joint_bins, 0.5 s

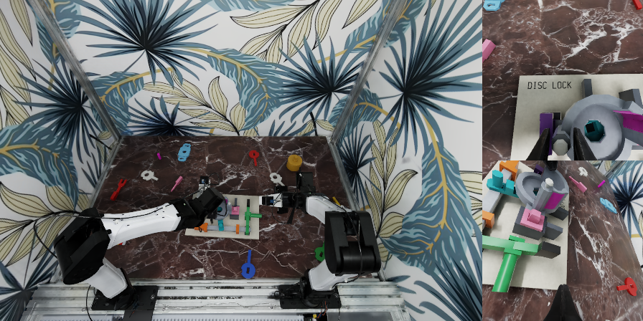R joints 1 90 42 -9 -51 -90, 325 -168 91, 33 79 -52, 85 0 53, 0. L joints -52 94 57 -23 -29 -41, 302 54 91, 64 -5 -77, -6 -100 1, 23. Camera -113 -65 890, 62 -1 -79, -1 -100 1

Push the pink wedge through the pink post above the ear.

128 128 128 128 128 128 0 125 96 149 78 138 128 111
